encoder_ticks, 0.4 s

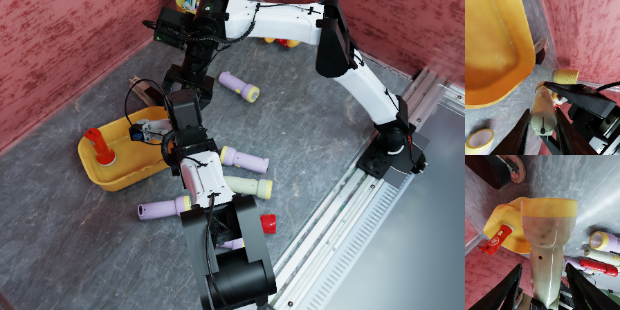R joints 28 134 131 -70 -27 90, 416 9 133, 1 51 -86, -84 -47 -28, 61. L joints -34 97 60 5 1 -86, 399 24 147, 69 -49 -53, 39 -36 84, 35. Camera -27 365 862, 32 -40 -86, -77 -63 0
2369,3571,3534,1252,1740,3071,61,1656,3147,2727,2108,2056,1067,35

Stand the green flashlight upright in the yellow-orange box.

2362,3431,3410,1327,1819,2967,62,1661,3137,2741,2051,2054,1112,0
